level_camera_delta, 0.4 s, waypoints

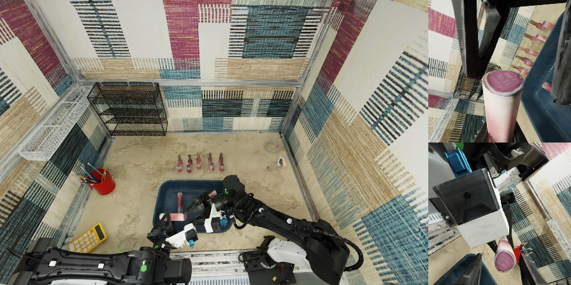R -77 656 233, -92 6 -39, -28 -79 55, 43. L -149 679 238, 3 18 98, 34 92 -18, 24. Camera 911, 1 75 66, 100 -2 0

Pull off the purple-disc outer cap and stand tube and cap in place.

R485502502501502501501 L500500500499500500476
